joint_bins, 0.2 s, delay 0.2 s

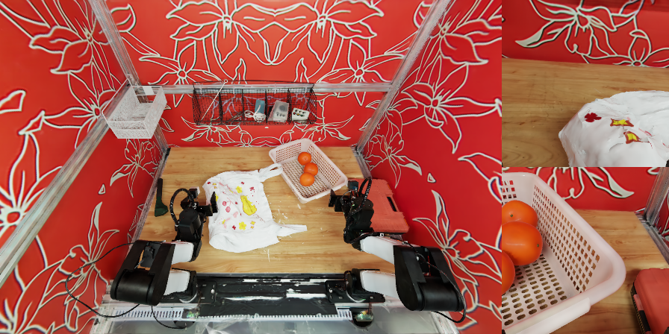R joints -1 73 15 41 6 -4, 353 -328 130, 95 -12 -28, -10 -99 10, 92. L joints -8 76 7 61 -8 -4, 337 280 136, 99 0 -14, 1 -100 7, 92. Camera -126 68 875, 64 1 -77, 0 -100 -1

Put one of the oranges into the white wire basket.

128 113 133 107 128 128 255 129 104 134 95 140 131 255
